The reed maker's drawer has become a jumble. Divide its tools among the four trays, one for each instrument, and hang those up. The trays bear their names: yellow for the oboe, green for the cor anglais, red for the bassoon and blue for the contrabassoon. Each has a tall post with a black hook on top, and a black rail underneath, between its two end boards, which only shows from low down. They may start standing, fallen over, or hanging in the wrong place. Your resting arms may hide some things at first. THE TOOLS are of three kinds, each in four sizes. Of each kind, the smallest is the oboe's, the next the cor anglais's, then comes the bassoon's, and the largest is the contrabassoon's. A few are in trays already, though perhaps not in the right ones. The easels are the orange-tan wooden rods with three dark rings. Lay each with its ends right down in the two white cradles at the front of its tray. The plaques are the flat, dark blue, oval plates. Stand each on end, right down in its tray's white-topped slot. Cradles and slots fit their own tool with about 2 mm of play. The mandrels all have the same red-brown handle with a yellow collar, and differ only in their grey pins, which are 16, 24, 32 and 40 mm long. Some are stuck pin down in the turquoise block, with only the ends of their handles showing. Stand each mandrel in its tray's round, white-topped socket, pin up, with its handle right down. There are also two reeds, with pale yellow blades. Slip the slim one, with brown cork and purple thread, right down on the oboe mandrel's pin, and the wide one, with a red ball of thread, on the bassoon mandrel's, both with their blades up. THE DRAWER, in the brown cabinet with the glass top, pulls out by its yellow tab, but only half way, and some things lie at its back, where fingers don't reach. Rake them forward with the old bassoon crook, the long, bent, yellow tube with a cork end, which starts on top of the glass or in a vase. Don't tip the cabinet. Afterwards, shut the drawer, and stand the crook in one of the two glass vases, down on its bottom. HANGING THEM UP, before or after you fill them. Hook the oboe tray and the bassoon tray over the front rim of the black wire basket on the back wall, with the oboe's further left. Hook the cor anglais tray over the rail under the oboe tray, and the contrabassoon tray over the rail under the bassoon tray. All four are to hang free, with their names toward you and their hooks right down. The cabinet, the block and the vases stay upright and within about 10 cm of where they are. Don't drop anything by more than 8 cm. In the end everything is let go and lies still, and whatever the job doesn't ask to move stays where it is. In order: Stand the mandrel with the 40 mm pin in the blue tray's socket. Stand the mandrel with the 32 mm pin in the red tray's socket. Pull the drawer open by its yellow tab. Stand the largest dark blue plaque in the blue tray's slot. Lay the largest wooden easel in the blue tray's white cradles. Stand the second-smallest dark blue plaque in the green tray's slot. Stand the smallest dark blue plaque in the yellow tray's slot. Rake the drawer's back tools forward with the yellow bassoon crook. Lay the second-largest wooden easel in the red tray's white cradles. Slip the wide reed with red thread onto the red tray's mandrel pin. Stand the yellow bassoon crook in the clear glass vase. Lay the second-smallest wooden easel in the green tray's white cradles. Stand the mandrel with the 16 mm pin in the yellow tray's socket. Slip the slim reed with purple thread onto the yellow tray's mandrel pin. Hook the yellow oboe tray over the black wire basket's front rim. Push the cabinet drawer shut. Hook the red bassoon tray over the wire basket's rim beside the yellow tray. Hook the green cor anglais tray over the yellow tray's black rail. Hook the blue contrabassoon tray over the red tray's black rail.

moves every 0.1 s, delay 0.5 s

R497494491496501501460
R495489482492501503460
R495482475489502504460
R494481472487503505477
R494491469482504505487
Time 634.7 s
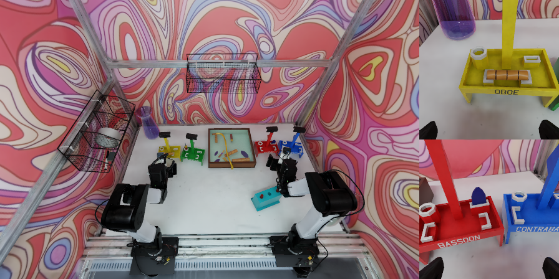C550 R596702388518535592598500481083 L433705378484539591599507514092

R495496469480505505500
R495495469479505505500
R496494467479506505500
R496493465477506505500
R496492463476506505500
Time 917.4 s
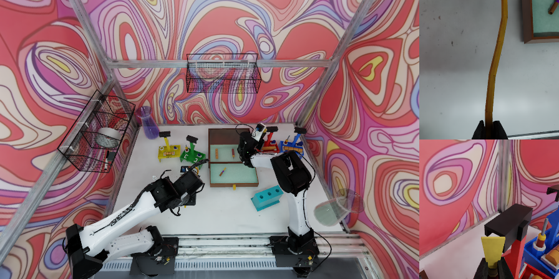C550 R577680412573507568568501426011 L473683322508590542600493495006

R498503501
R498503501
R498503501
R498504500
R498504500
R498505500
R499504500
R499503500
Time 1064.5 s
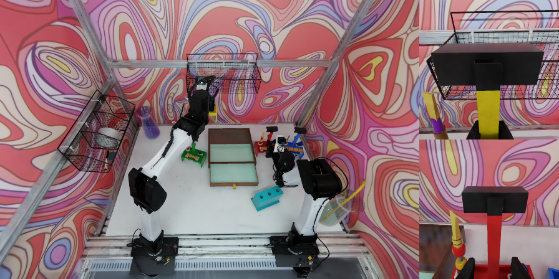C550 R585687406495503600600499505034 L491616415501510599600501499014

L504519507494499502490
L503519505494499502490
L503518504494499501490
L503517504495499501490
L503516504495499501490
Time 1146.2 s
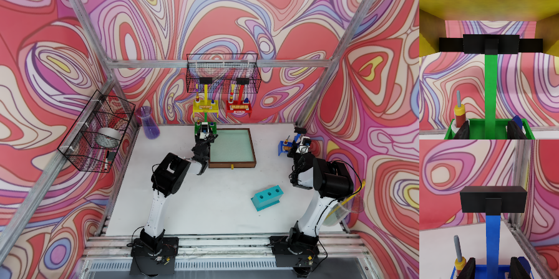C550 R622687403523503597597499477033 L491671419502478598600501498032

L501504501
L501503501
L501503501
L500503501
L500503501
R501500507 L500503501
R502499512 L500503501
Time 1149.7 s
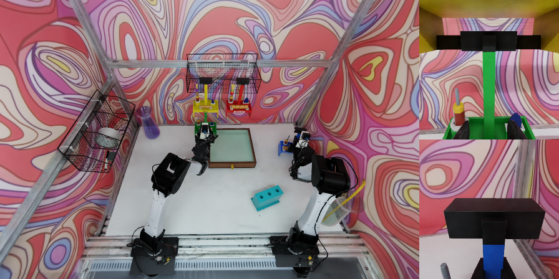C550 R624686411523503597597499477014 L492672419503479598600502498032

R502488499
R502480499
R501471499
R500472498
R501472499503500499490
R502473499505500499490
R501472500506500499490
R500472500506500499490
R500473500507500498490
R501473500507500498490
R501474501508500498490
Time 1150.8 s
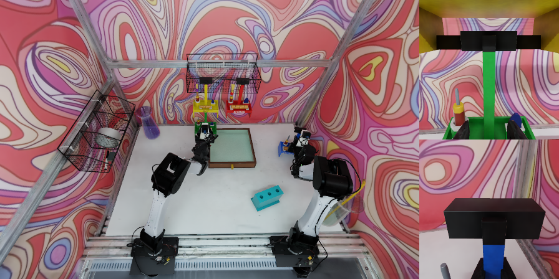C550 R624686411522509597597499478014 L492672419503479598600502498032

R500476501507500498490
R500481501507500498490
R500486501505500499490
R500491501504500499490
R500494500
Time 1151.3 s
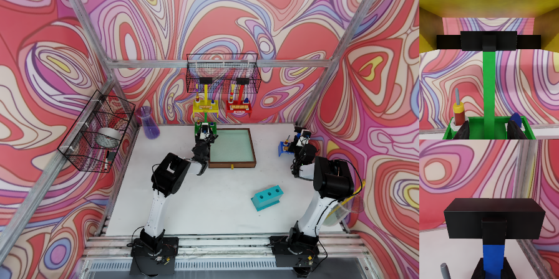C550 R624685411522509597597499478014 L491672419503479598600502498032

R500496500
hold
hold
hold
R500502500
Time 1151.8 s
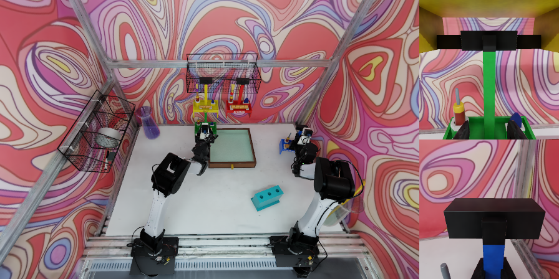C550 R624680411522504597597499478014 L491672419503479598600502498032

R500503500
R500502500
R500502500
R500502500
R500502500
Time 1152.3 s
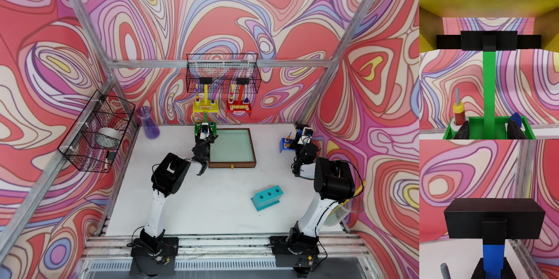C550 R624679411522503597597499478014 L491673419503480598600502498032

R500502500
R491499499 L500499485
R481495499 L500499471
R471491497499499501490 L492494460497500500500
R463488494 L485474457498501498500
R464491492498499501490 L478457460499501495500
R467497491496500501490 L474457463497501495500
R469503491494501501490 L473472465493502496500
R470506491493502501490 L474485468489502498500
R467505491493501501490 L473492471487502499500
R466503491494501500490 L472493472486503499500
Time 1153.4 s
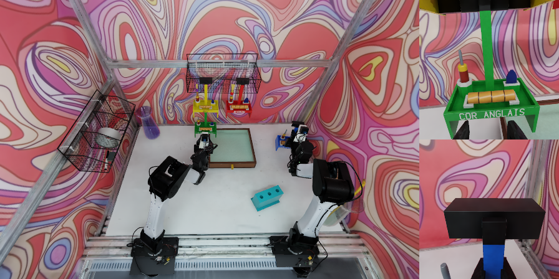C550 R611670411518497598598500482014 L487676403505490599600506496032

R471505492493502500490 L476495476487504499500
R470505492493502500490 L477496478486504500500
R469505492493502500490 L478499479485504500500
R472504493494502499490 L480502480486504500500
R470501494495501499490 L478502479485504500500
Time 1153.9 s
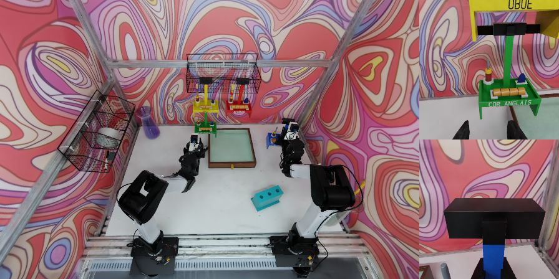C550 R597666410515498599599500485014 L477670391505501600600504495032

R468498495496501499490 L477503479484505500500
R471496496496501499490 L479503480485505500500
R468493497497500499490 L479498479486505500500
R467493496 L479495479485506500500
R471496497497501499490 L481491481488505499500
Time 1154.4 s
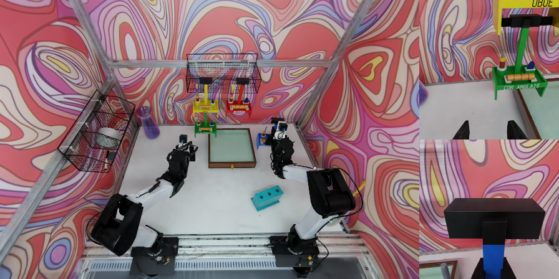C550 R581664408512500599599500488014 L467667383508517598600503492032

R467499497497500499490 L479487479488505499500
R465503498496500498490 L479489475486506499500
R469505499496501498490 L480489477487506500500
R465511501495500498490 L479488473486507500500
R463520503494500497490 L479490468485508501500
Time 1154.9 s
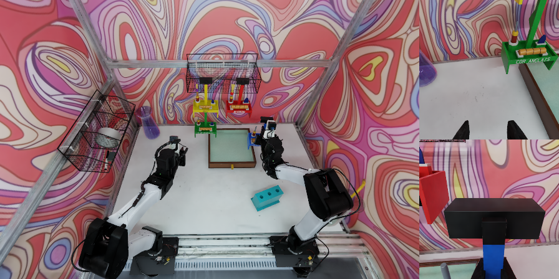C550 R565659407508500600600501492014 L456668376509535593599502489032

R467526504493501496490 L481491469487508501500
R464529503493500496490 L492491476492508500500
R463529503494500496490 L503493483496507500500
R467525504494500497490 L506493490499506500500
R468526504495500497490 L504488494502504500500
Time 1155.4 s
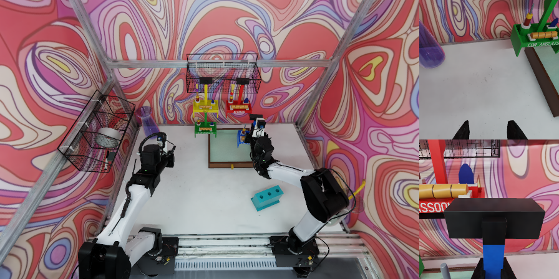C550 R550655406505497600600503495014 L444666369511552585599500488032

R473525504496501497490 L503485496503503500500
R476526504496501497490 L502483497504502500500
R479524503496501497490 L502484498504502500500
R483520502497501497490 L501488499504501500500
R487517502498501498490 L500495500
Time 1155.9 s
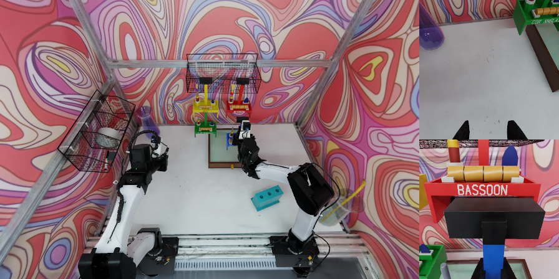C550 R536660406501499600600502499014 L443668364514560579599498483032

R489516502498501498490
R490517503497501498490
R490518503497501498490
R489518502497501498490
R489519502497501497490
